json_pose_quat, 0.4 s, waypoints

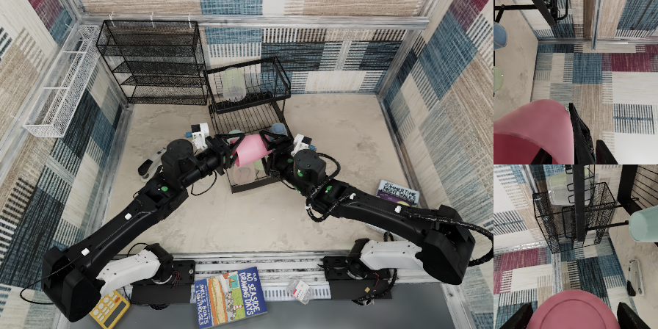R 297 -18 278, 81 57 -12, -17 3 -99, 67. L 273 48 323, 62 -78 -10, 6 -8 100, 35. Camera -156 28 920, 51 0 -86, -2 -100 -2
{"right": {"position": [0.297, -0.018, 0.278], "rotation": [0.604, -0.643, 0.385, -0.272], "gripper": 0.067}, "left": {"position": [0.273, 0.048, 0.323], "rotation": [0.634, 0.699, 0.243, 0.225], "gripper": 0.035}}

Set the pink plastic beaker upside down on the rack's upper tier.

{"right": {"position": [0.309, -0.042, 0.281], "rotation": [0.567, -0.658, 0.351, -0.348], "gripper": 0.026}, "left": {"position": [0.255, 0.106, 0.324], "rotation": [0.598, 0.732, 0.199, 0.258], "gripper": 0.036}}
